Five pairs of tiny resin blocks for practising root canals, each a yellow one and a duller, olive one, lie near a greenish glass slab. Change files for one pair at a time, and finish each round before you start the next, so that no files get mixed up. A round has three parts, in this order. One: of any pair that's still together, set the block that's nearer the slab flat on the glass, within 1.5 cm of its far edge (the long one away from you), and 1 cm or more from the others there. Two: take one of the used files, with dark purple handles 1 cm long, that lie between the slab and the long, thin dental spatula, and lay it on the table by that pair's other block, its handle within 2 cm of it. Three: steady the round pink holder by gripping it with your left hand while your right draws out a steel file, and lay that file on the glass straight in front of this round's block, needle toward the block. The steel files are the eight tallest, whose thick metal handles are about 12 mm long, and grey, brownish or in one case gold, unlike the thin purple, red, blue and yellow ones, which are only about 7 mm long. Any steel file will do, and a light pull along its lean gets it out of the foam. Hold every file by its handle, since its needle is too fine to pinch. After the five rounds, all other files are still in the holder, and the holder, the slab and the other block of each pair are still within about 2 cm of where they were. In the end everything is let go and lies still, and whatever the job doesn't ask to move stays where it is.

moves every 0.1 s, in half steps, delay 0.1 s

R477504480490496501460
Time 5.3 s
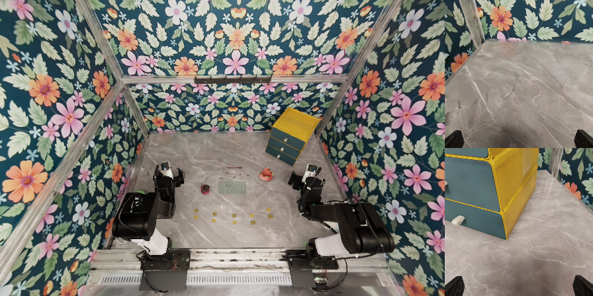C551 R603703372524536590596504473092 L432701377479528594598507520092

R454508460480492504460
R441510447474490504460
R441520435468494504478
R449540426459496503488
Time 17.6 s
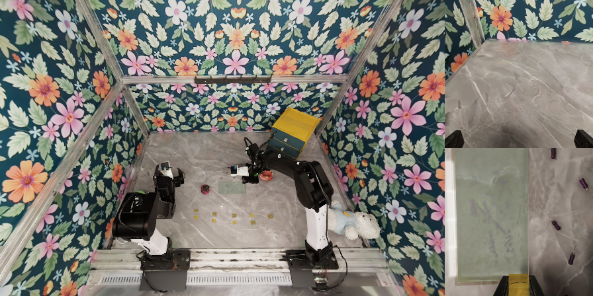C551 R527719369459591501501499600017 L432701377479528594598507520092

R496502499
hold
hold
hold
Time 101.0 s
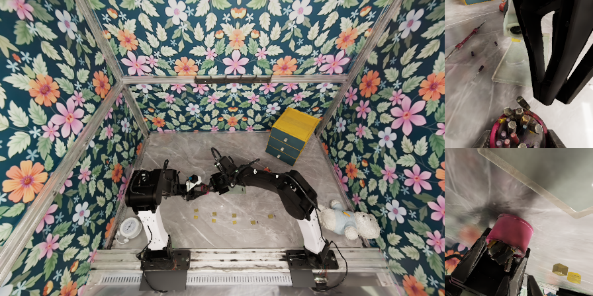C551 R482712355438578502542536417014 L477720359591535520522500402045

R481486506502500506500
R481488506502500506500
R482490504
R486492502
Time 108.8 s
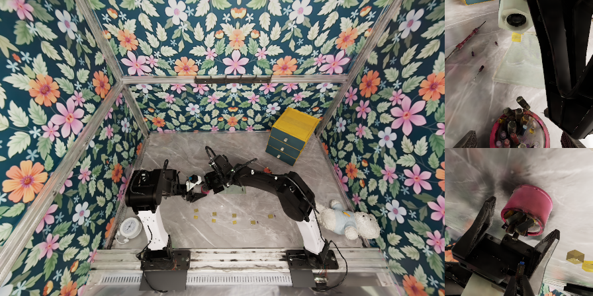C551 R477706354437577505542539418003 L477720359591535520522500402070

R547506502518470477498 L451466491
R540502502519470479498 L431448488499500498500
R540498506522468478498 L440420490499492503500
R545496511524466478498 L459402484494488508500
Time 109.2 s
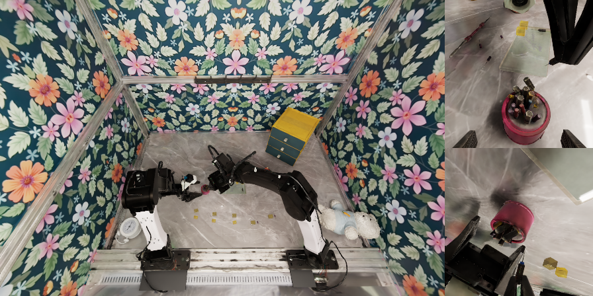C551 R484708353445583501558539429003 L468717359590538522525499403070

R537494511521472481498 L483418480494490506500
R542496512522470478498 L477448488488482514500
R545496511524468478498 L464480493477470520500
R552498513528462474498 L452488494474460525500
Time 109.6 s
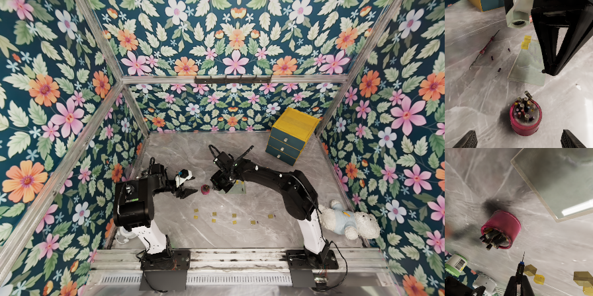C551 R489708354452588501570539440003 L466706358587541527529501404070

R559498513529460472498 L445484499477454526500
R561496514531460471498 L444484501478452524500
R561494514531460471498 L440486502479448521500
R561496512530458469498 L438486503483446520500
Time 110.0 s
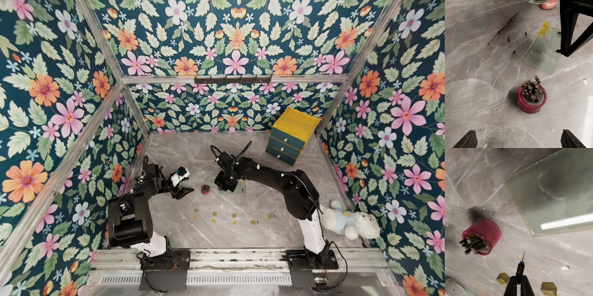C551 R497709354463593504585536461003 L459702357573555539550496413070

R564502511529458467498 L437482501485444518500
R568510508529458466498 L436480504490442516500
R569514507526460464498 L434480504494440513500
R568510510529460466498 L432484505495440512500
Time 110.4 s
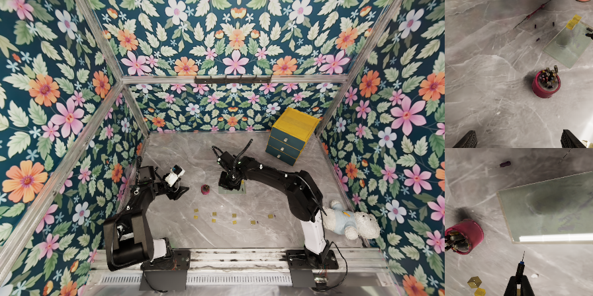C551 R503709355472596509593529480003 L453700356560563550567495426070

R566506515529460467498 L430484505499440509500
R566506515529460467498 L430484505502440508500
R562504518529460467498 L430484504504438507500
R559516519530460469498 L433482507506442506500
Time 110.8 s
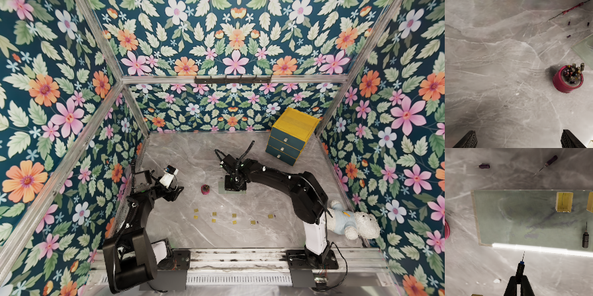C551 R511711354483597516599517501003 L445699354542566562585496447070

R553526521529464472498 L438480509508448506500
R540524521524472478498 L449482510508458506500
R522522522516482484498 L459484509508470506500
R509518522512490490498 L468484510508478506500
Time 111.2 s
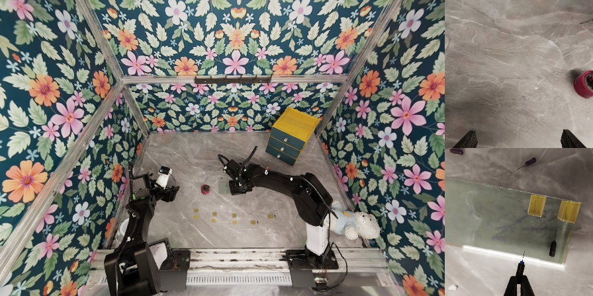C551 R519716354492597523598504519003 L439699354528567569594497465070

R504520520506496492498 L474482510508482506500
R507522515504498492498 L478482509510486505500
R509528510501498491498 L480482509510488505500
R509536510499500490498 L483484507508492504500
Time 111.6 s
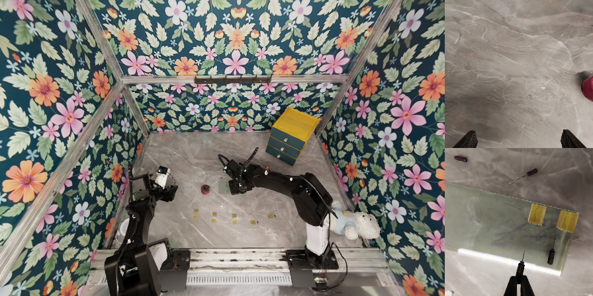C551 R518716356491596526598503522003 L437699354523568570596497471070

R511540507499500490498 L483484507508492504500
R513542506496500489498 L486484509508494504500
R513538506497500490498 L490488507507496502500
R511536507497500490498 L495492504
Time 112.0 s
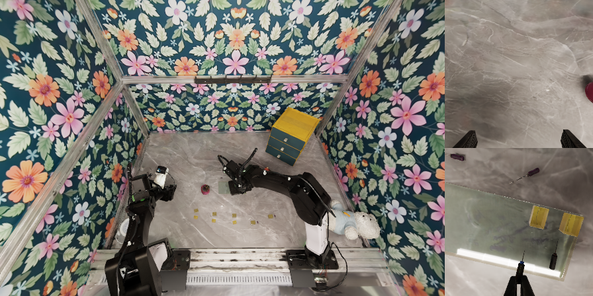C551 R518718356492596525598502522003 L436697354520566573597500474070

R511536507499500490498
R510532505499500490498
R510528505499500492498
R510526505499500492498
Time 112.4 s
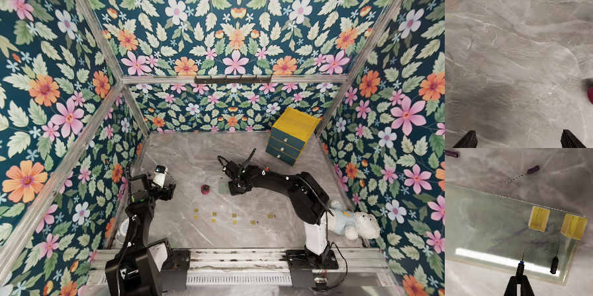C551 R518719356493597525598502522003 L435696355519565573597500474070

R510526505499500492498
R512526505499500490498
R512526505499500490498
R511522503498500492498
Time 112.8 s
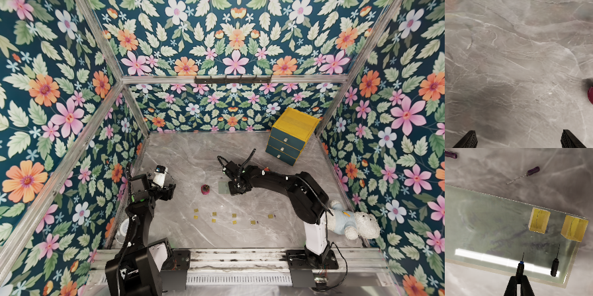C551 R518720356494597525598501522003 L435696355519565573597500474070

R508510504
R503500503
hold
hold
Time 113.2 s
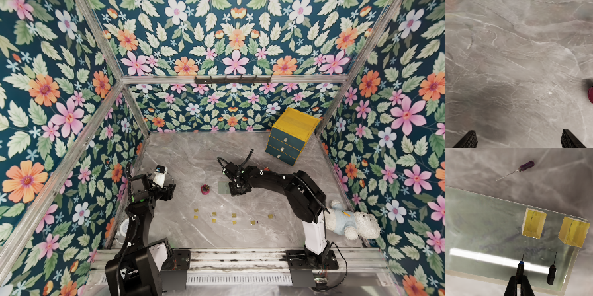C551 R520723357496597524598498522003 L435696355519565573597500474070

hold
R498498501500500500532
R498498501500500500532
R498498501500500500522
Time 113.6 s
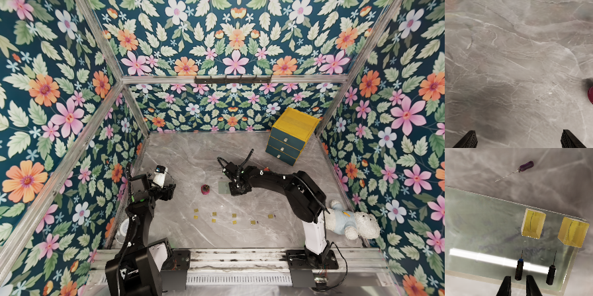C551 R520723357496597524598498522023 L435696355519565573597500474070

hold
hold
hold
hold
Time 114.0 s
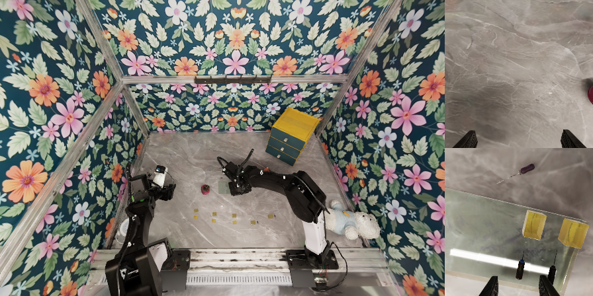C551 R519722357496597525598498522034 L435696355519565573597500474070

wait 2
R501470497
R501440497
R495432472504504501500
R489430445509506503500
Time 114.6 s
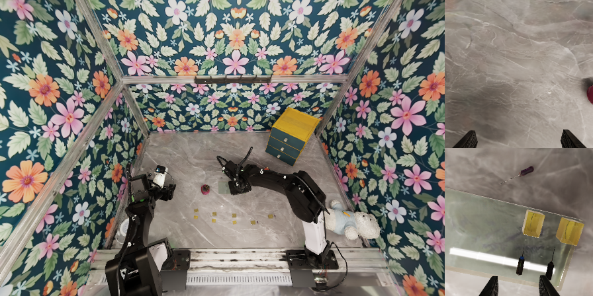C551 R519719358497597524598498522034 L435697355520565573597499474070

R491442440512508505500
R490462421513512506500
R495482420514518506500
R500492429513520506500
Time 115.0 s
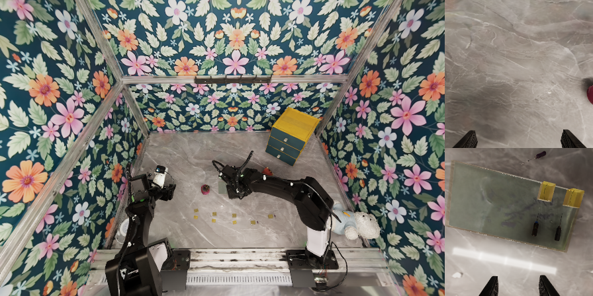C551 R517713346498596529598496520034 L435697355520565573597499474070

R491488432516522510500
R486482435521524514500
R487482441521522514500
R491490444519520513500
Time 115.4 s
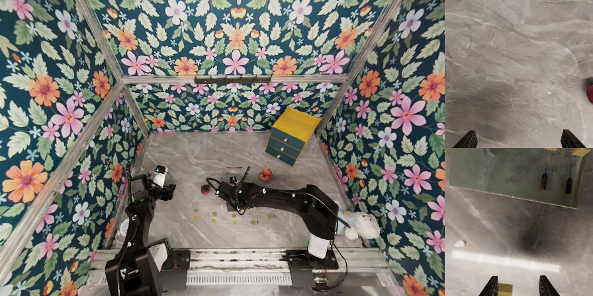C551 R515714333499594535599495515034 L435697355520565573597499474070

R493494458517522513500
R497498465514520512500
R497496470514518510500
R496494476512516511500
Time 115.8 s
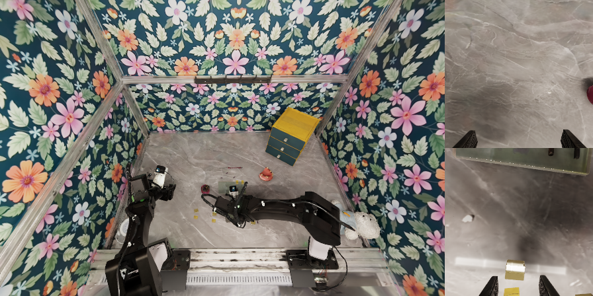C551 R514716325499592540599496510034 L435697355520565573597499474070

R498490488510512512500
R504498499507510508500
R506502504506508506500
R504504507506508506500
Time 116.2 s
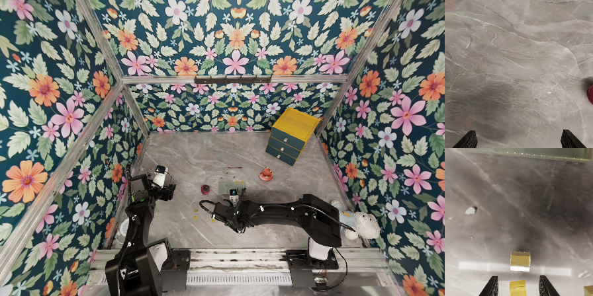C551 R513716324499591542600498506034 L435697355520565573597499474070

R506510506504506505500
R509514508504506505500
R508514506503504503500
R508510504
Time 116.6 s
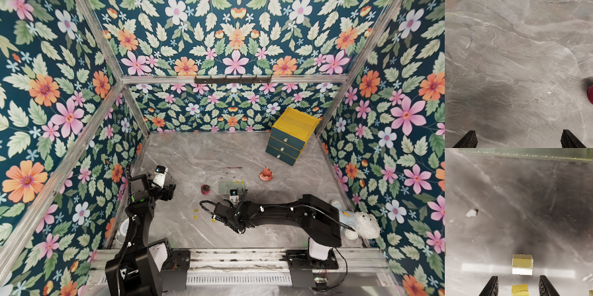C551 R513718324497590543600500506034 L435697355520565573597499474070

R506506504
R508506504
R509506503
R509506503
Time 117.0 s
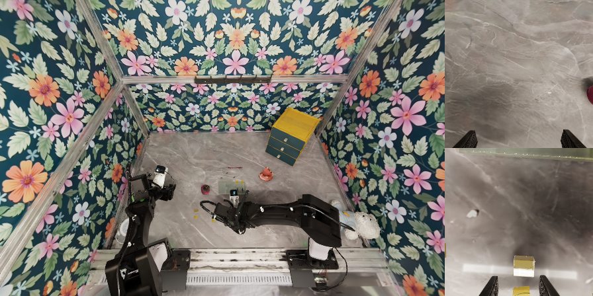C551 R513718324497590543600501506034 L435697355520565573597499474070

R507502502
hold
hold
hold
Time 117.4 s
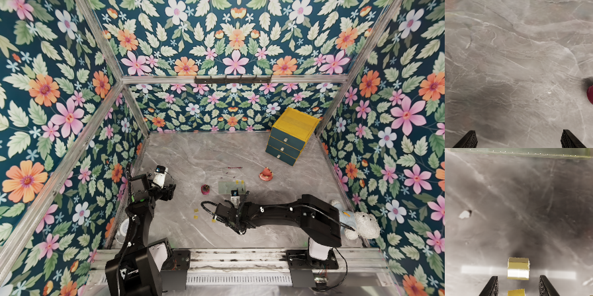C551 R514719325498590544600500505034 L435697355520565573597499474070

hold
hold
hold
hold
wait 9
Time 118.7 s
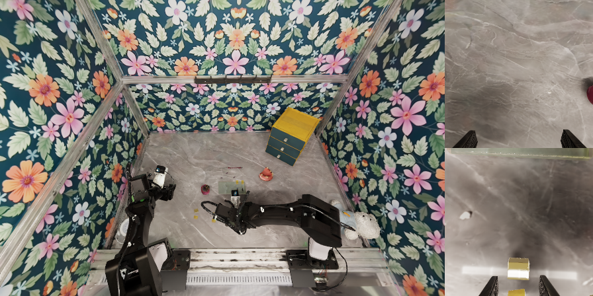C551 R514718325497590544600501504034 L435697355520565573597499474070

R499508503499504498500
R499516503499506498500
R497518503499506496500
R497522505499506496500
R497528505498504494500
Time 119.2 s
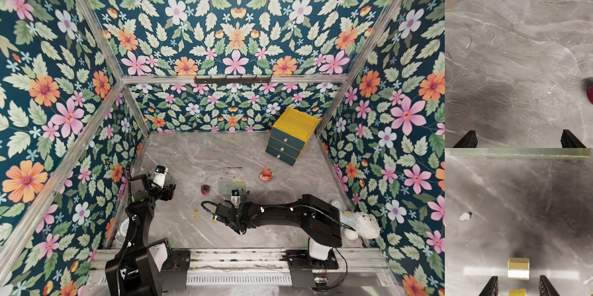C551 R514719325498590544600501502034 L435697355520565573597499474070

R494528508498504494500
R495528510498504494500
R492524509
R490516507
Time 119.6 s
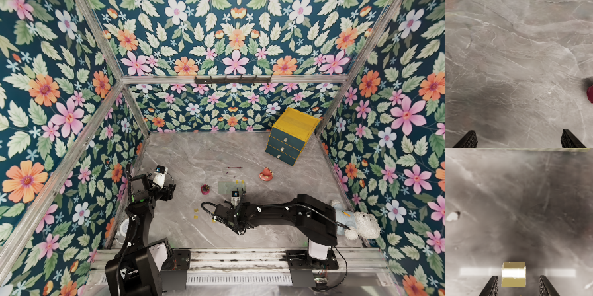C551 R515722325501590543600498501034 L435697355520565573597499474070

R490512507
R490510507
R490510507
R491510505
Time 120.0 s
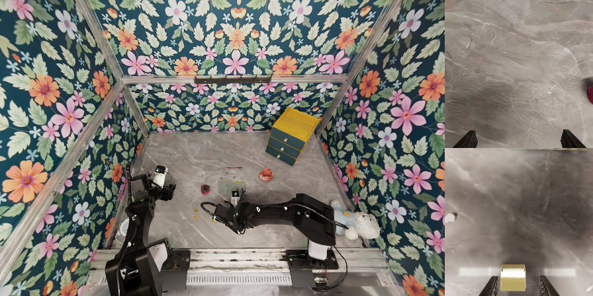C551 R515722325501590543600498501034 L435697355520565573597499474070

R491510505
R493508504
R495504504
R497502503
